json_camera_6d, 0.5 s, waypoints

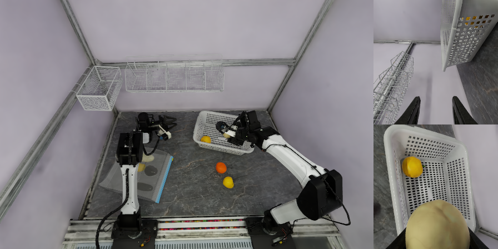R 231 44 851, -24 1 97, 33 -94 9, 65. L -75 -15 988, 97 -19 16, 0 65 76, 43. Camera 886, 0 -64 -77
{"right": {"position": [0.231, 0.044, 0.851], "rotation": [-0.912, -0.341, -0.227, 0.329, -0.940, 0.089], "gripper": 0.065}, "left": {"position": [-0.075, -0.015, 0.988], "rotation": [0.246, 0.737, -0.629, 0.000, 0.649, 0.761], "gripper": 0.043}}

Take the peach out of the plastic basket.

{"right": {"position": [0.260, 0.104, 0.819], "rotation": [-0.910, -0.354, -0.217, 0.344, -0.935, 0.082], "gripper": 0.060}, "left": {"position": [-0.075, -0.015, 0.988], "rotation": [0.246, 0.738, -0.629, 0.000, 0.649, 0.761], "gripper": 0.044}}
